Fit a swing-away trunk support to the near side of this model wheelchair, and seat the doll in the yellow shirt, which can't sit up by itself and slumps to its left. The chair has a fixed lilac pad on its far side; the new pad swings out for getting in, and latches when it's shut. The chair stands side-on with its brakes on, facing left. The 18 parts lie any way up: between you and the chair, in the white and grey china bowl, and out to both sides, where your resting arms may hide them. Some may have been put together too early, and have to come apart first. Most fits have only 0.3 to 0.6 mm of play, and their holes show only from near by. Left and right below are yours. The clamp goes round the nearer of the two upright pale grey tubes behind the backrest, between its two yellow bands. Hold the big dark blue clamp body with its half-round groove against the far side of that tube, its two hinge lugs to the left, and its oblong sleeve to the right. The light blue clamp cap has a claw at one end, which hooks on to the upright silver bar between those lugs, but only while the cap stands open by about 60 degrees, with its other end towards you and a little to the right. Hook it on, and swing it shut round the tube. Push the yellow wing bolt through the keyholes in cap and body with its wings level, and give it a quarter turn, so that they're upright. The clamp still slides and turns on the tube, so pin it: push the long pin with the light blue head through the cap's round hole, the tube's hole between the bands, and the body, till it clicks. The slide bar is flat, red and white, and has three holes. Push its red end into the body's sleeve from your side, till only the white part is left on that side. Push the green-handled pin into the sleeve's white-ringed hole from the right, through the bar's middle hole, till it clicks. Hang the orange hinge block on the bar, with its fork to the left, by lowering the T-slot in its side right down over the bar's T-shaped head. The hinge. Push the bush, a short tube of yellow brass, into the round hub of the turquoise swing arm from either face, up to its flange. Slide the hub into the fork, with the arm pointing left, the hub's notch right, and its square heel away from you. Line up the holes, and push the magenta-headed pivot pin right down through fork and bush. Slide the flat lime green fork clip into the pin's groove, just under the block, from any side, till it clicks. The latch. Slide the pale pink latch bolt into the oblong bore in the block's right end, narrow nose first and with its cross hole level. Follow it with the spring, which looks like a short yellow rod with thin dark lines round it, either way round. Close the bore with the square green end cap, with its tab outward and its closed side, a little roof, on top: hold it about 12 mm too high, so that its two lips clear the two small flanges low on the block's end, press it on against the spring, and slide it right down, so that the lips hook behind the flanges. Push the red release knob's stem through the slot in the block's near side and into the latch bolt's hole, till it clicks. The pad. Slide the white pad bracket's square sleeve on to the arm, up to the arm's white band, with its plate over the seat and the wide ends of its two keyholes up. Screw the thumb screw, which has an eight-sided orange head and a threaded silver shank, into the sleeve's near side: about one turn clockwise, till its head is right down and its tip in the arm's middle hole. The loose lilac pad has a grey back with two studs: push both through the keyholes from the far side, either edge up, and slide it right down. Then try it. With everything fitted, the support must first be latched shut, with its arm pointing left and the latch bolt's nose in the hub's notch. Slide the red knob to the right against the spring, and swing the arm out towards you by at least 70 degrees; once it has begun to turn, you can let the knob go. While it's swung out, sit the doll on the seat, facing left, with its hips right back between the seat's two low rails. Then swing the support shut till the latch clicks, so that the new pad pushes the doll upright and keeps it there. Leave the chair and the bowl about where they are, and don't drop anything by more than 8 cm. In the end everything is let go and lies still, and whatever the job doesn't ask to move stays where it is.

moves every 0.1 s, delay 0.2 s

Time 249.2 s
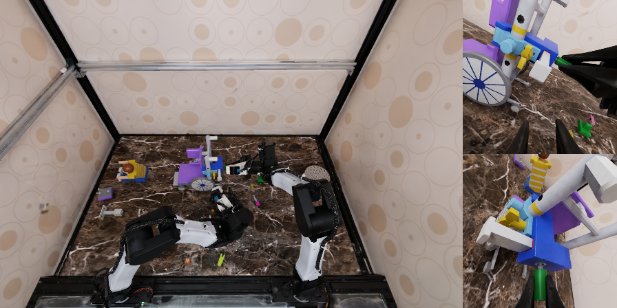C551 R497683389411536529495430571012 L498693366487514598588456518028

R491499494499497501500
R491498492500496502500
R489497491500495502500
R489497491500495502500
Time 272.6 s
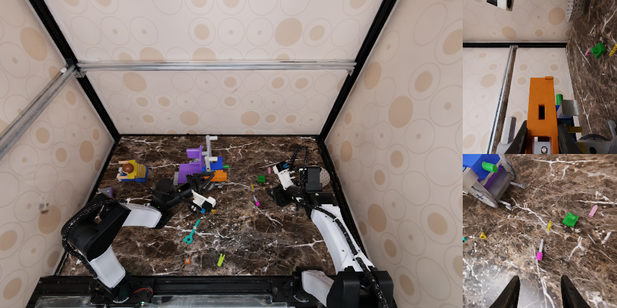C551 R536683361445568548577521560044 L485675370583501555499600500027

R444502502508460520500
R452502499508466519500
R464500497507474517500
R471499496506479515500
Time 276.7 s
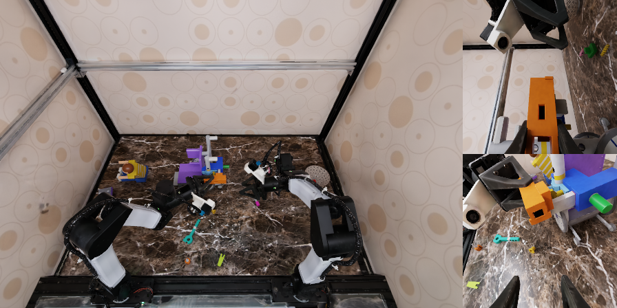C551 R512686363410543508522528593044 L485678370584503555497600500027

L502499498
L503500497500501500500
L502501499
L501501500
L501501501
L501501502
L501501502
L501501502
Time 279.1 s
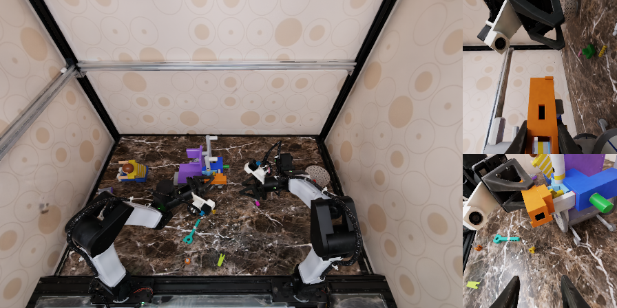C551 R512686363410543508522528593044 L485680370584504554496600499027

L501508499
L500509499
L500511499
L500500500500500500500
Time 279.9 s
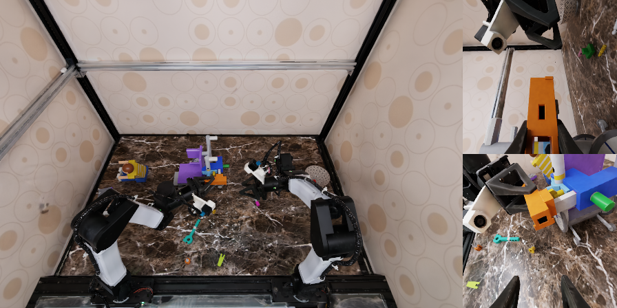C551 R512686363410543508522528593044 L485681370584502554497600501027

L499500496
L498500495
L498500494
L498500495
L499503493498499503500
L500506492496499506500
L499511492493497505500
L498515493491496503500
L497520494491499500500
L495521496492502498500
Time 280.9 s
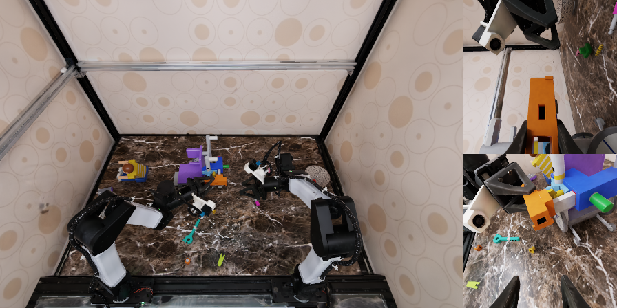C551 R512686363410543508522528593044 L485681370584505555495600499027

L496525494494501499500
L498529491495500502500
L498532490494498506500
L498531491492497510500
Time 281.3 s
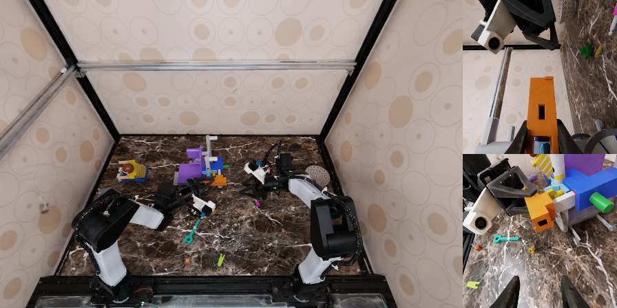C551 R512686363410543508522528593044 L485683370584502554497600500027

L497531492489500511500
L496531492485502510500
L496532492484501507500
L498533491483500504500
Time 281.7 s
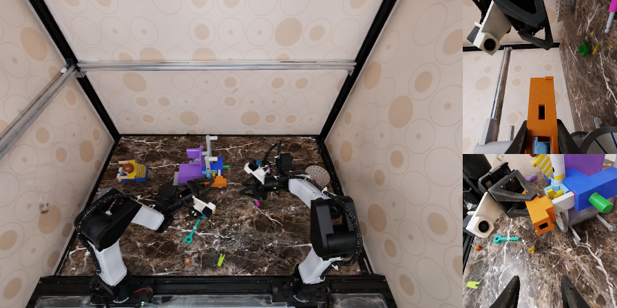C551 R512686363410543508522528593044 L485683369583504555494600501027

L498534491486499502500
L498534491487498500500
L495533493490500502500
L494532494492503504500
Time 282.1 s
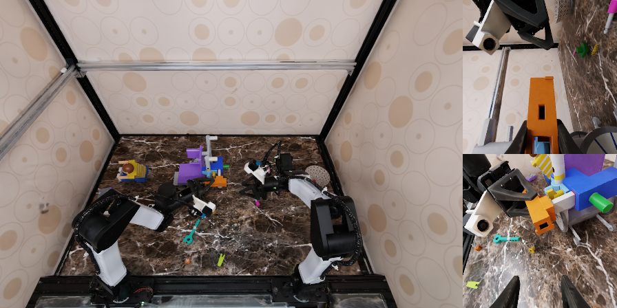C551 R512686363410543508522528593044 L485683370583504555495600500027

L496525494491502505500
L500518493491500505500
L500513494492499504500
L500508495494499503500
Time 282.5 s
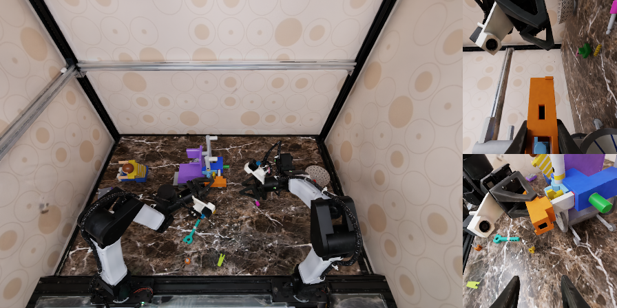C551 R512686363410543508522528593044 L485684369584501554498600502027

L500505495496499502500
L500502496497500501500
L500502496
L500502496497500501500
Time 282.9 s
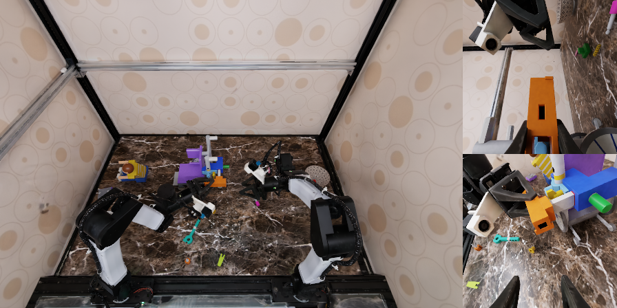C551 R512686363410543508522528593044 L485684369584502554497600501027

L500502496497499501500
L500502496497499501500
L500502496497499501500
L500502496
L500502496
L499503497
L499503497
L499503497
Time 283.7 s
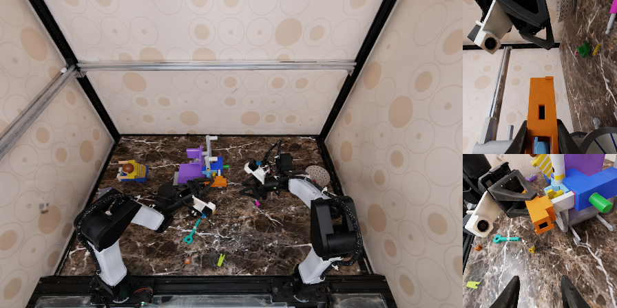C551 R512686363410543508522528593044 L485683369583503555496600500027

L499503497
L498501496
L498500494500501500500
L498500495
L498501495
L498500495500500500514
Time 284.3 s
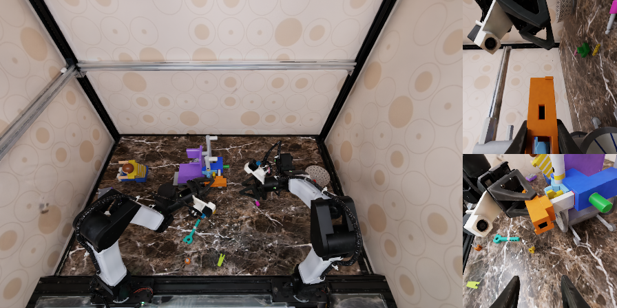C551 R512686363410543508522528593044 L485683369583503555496600500027

L498501495500500500508
L498500496
L500498499
L500497500
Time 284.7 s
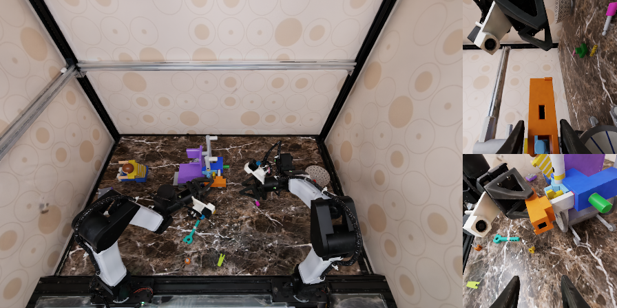C551 R512686363410543508522528593044 L484684368583504555496600499035

L500498500
L500497500
hold
hold
hold
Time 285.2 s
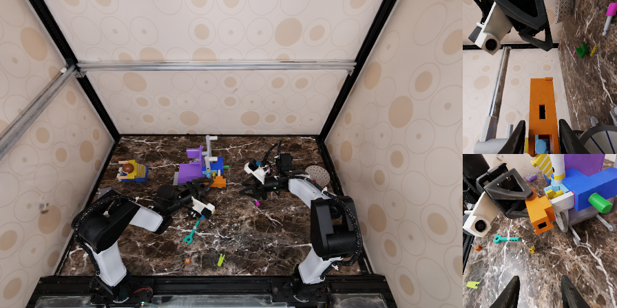C551 R512686363410543508522528593044 L484684368583504555496600499035

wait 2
L489500492
L478500484
L482508463495507502500
L491514450492512504500
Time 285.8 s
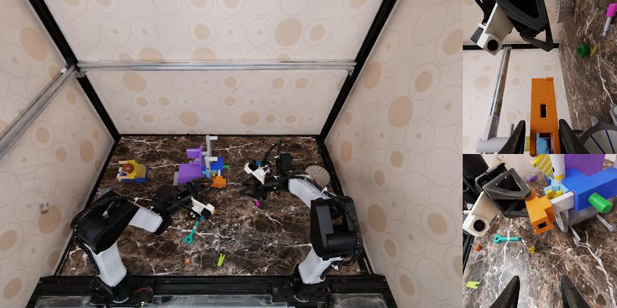C551 R512686363410543508522528593044 L483684366583504555496600499035

L504525434486519506500
L512536424481523508500
R492501494494503495500 L512545417475525510500
R484502488488506490500 L507549416472524512500
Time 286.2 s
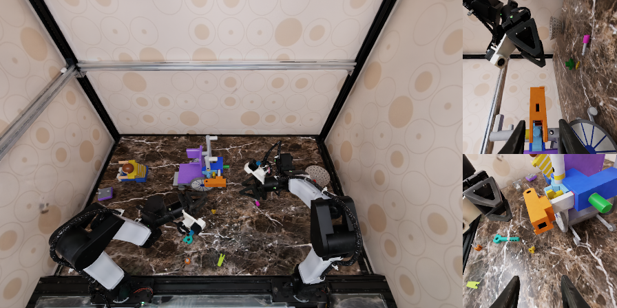C551 R512686363410543508522528593044 L479686350589509546493600494035

R475501478480512483495 L492544439462511511500
R470497470476518478495 L480540461454499511500
R471492465473529474490 L467530495450482508500
R474492465471538472490 L459526517447471506500
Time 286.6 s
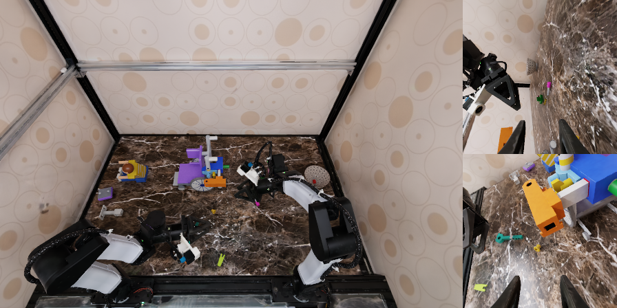C551 R506688359416554505529536589041 L481695327594524523482595474035

R478492469470547472490 L451523532448462503500
R482491475471553473491 L448517539450457501500
R480494480472557474494 L444507541455453497500
R477497483473559474500 L440501541459451494500
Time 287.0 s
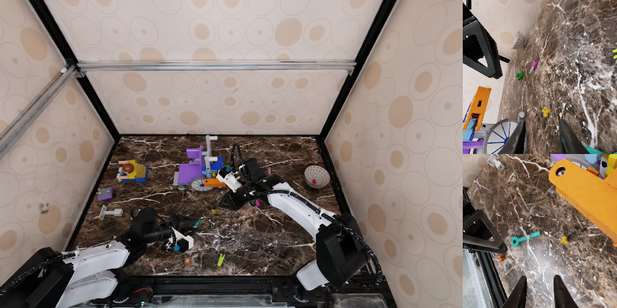C551 R492684345434575508559545567027 L469696332586536535495576435035

R472513487474556474500 L434499534462450491500
R472526488474552472500 L429498529464449488500
R476535486478547472500 L426494520468448486500
R478538484481543473500 L425491513471447484500
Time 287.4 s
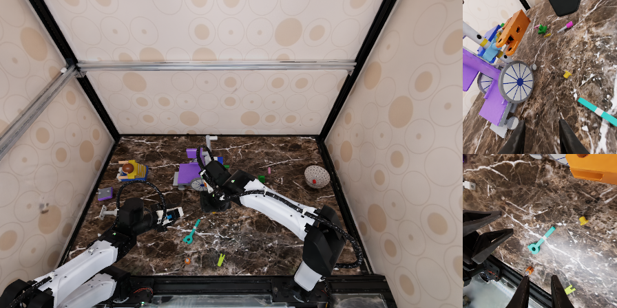C551 R476681339457590510589540522024 L451692346566545560537550422035

R485539479486538474500 L424488503474447482500
R488540477490534475500 L423487497476446481500
R498539481494527479500 L426487487478447480500
R505538485497521483500 L431487481481449480500
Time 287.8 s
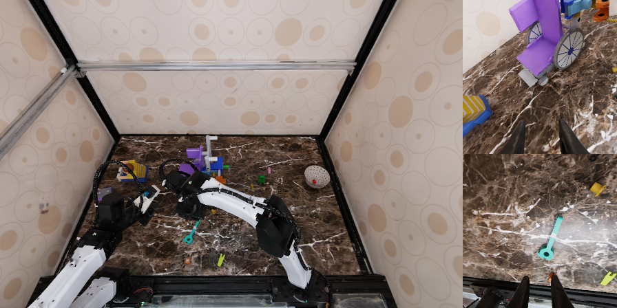C551 R461695334484599502596516478024 L426683352533551580584523451035

R512531492499514488500 L440485476483453481500
R511524498501509492500 L448484475486457483500
R510518500501505494500 L468482487488471489500
R508513500502503495500 L484485499488483494500
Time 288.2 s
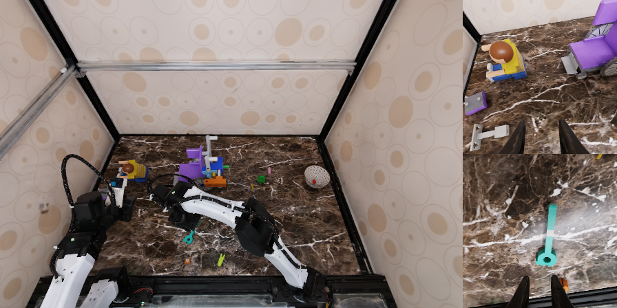C551 R460705330495600499593504464024 L407674348504556583600502494035

R507510500502502495500 L496491508490493499500
R508509500502502495500 L503496512491499502500
R508508500501502495500 L502500507494500502500
R508508499501502495500 L498499503496499502500
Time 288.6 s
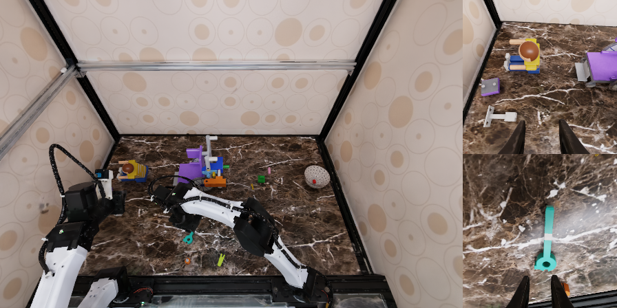C551 R460706330495600499593504462024 L405669349497561579600498505035

R508507499501501496500 L496498500498498501500
R506506498501501496500 L496498500
R503502499 L496497500
L496497500
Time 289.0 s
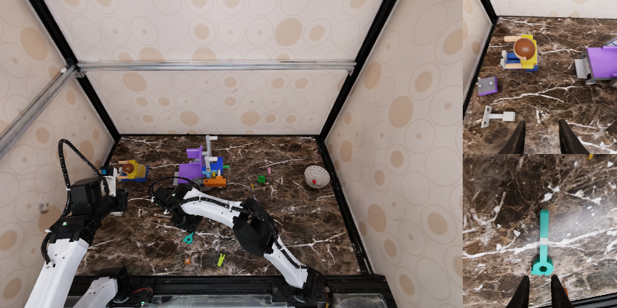C551 R462708331498600500592502461024 L405670350498564576600499504035

L497498500
R500498500 L498499500
R500498500
R500498500
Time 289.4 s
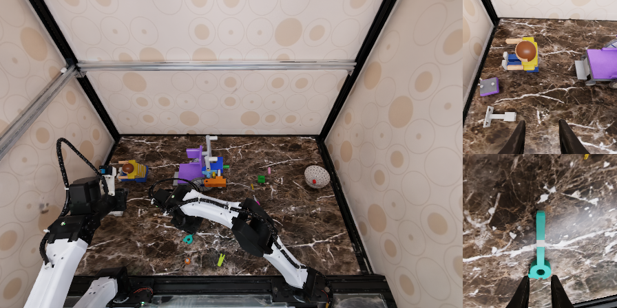C551 R462709330500600501592501461024 L405669350497564577600499505035

R500498500
R499498500
R499498500
R499498501
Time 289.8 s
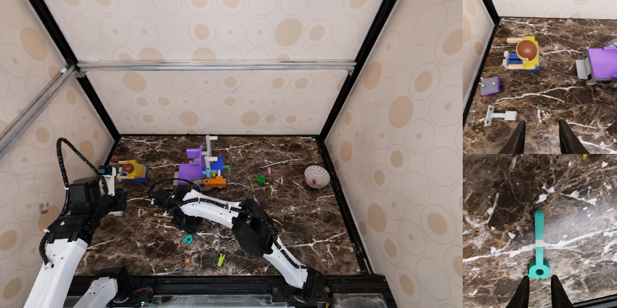C551 R463708330500600501592500461024 L405669350496565576600499505035

hold
hold
hold
hold
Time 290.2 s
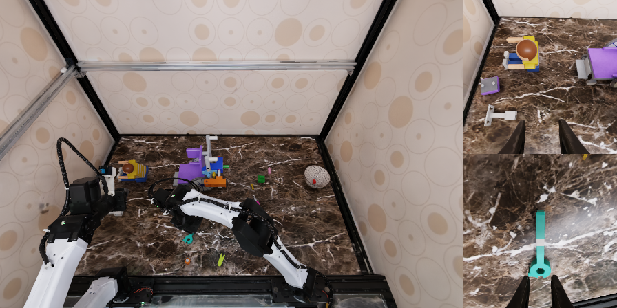C551 R462708330500600501592500461024 L405669350496565576600499505035

R500509500
R500516501
R500518501
R501522501
R500522502
R500521502500500501500
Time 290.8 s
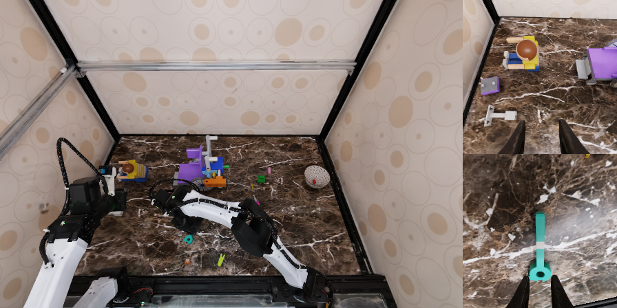C551 R463711330500600501592500461024 L405669350496565576600499505035

R500519502
R500516502
R499515502
R499515502
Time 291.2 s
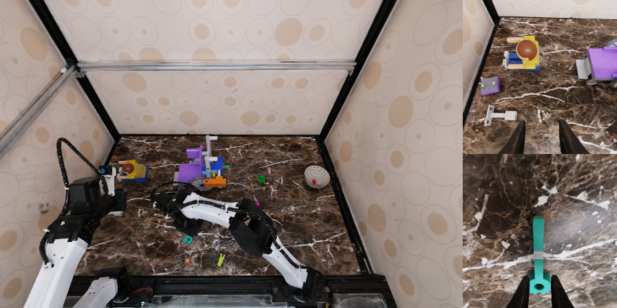C551 R463715330500600501592500461024 L405669350496565576600499505035

R501516501
R502514501
R502511501
R501509501
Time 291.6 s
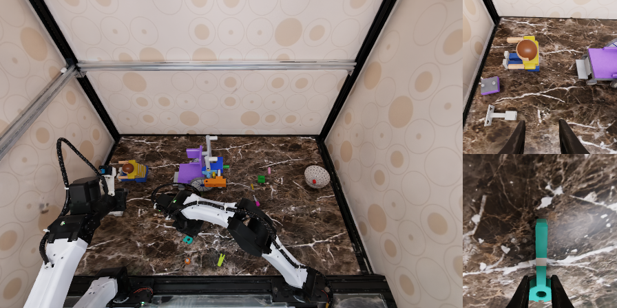C551 R462717330499600501592501461024 L405669350496565576600499505035

R501508501
R501507500
R500504500
hold
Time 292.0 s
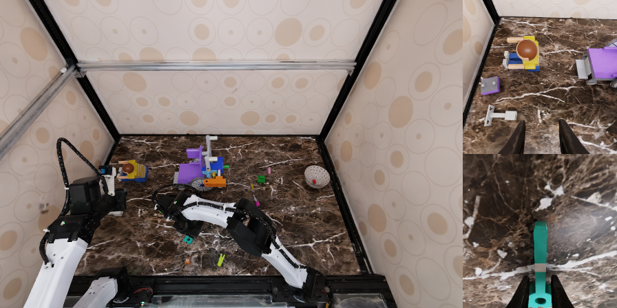C551 R462719330499600501592501461024 L405669350496565576600499505035

hold
hold
R501500500499500501495
R501500500499500501495
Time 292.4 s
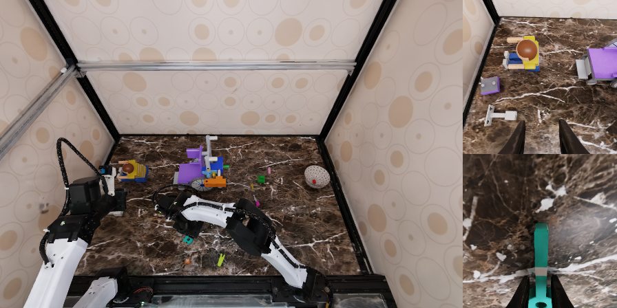C551 R462719330499600501592501461024 L405669350496565576600499505035

R501499500499500501490
R499498500500500501491
R498498501500500501492
R498498501500500501494
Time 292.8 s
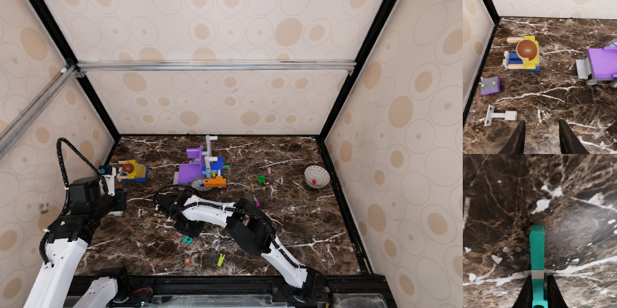C551 R463720330499600500592500460014 L405669350496565576600499505035

R499498501500500501495
R499498501500500501495
R499498501500500501495
R499498500501500501505
